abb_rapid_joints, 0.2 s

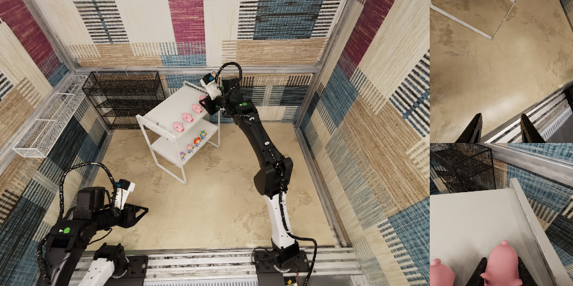R joints 21 130 143 -38 -21 -10, 562 -27 346, 66 64 -40, 70 -72 -1, 32. L joints -5 32 41 -63 30 -3, 153 208 190, 46 -54 -71, -32 -84 43, 41. Camera -117 -60 898, 63 -1 -78, -3 -100 -1
T_ROB_R: MoveAbsJ [21.4,129.6,143.4,-38.4,-21.4,-9.7], vmax, fine, tool0;
T_ROB_R: g_MoveTo 31.9;
T_ROB_L: MoveAbsJ [-5.3,31.8,41.4,-63.0,29.7,-2.7], vmax, fine, tool0;
T_ROB_L: g_MoveTo 41.1;

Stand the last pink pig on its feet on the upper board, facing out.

T_ROB_R: MoveAbsJ [21.3,129.5,143.8,-38.8,-21.4,-9.6], vmax, fine, tool0;
T_ROB_R: g_MoveTo 45.2;
T_ROB_L: g_MoveTo 43.3;
